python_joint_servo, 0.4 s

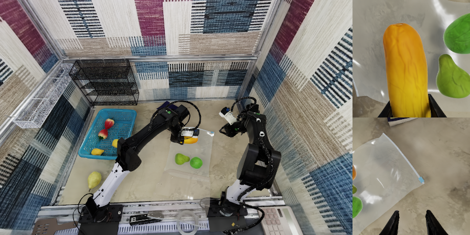R joints -21 94 76 -55 -35 -51, 363 -345 156, 42 44 -79, 60 -79 -13, 36. L joints -47 146 150 -82 12 52, 334 -108 107, -3 -28 -96, -98 17 -2, 38. Camera -110 -75 883, 62 -1 -79, -4 -100 -2
right.servo_j([-0.367, 1.641, 1.329, -0.965, -0.611, -0.892])
right.gripper.move(0.036)
left.servo_j([-0.820, 2.549, 2.625, -1.437, 0.206, 0.903])
left.gripper.move(0.038)

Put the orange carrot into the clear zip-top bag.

left.servo_j([-0.847, 2.573, 2.486, -1.269, 0.292, 1.027])
left.gripper.move(0.035)
